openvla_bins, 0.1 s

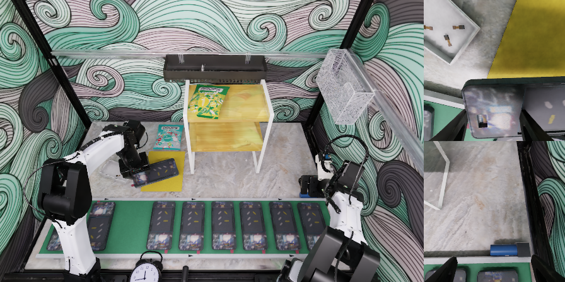R 367 145 858, -1 -5 100, 100 1 2, 90. L -283 132 928, 3 63 78, 94 -29 20, 58. Camera 887, 1 -65 -76

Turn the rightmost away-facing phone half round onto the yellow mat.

128 128 128 128 128 128 247 135 126 130 128 107 101 49
